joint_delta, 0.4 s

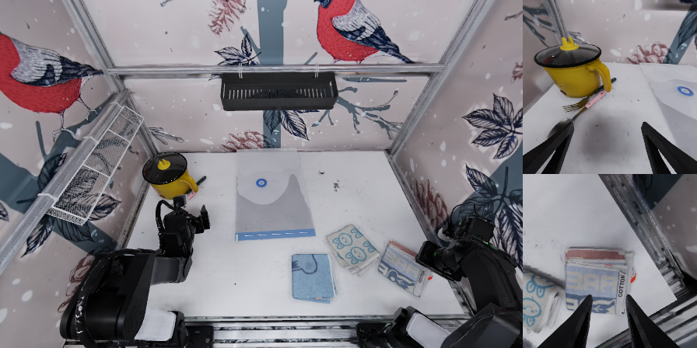R joints -39 65 39 -45 -3 -3, 184 -442 84, 27 -16 -95, -58 -82 -3, 41. L joints -1 87 16 53 -7 -4, 369 314 100, 94 11 -33, 12 -99 1, 91. Camera -51 63 796, 64 0 -77, -1 -100 -1

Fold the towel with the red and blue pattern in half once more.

R464538540429507473499
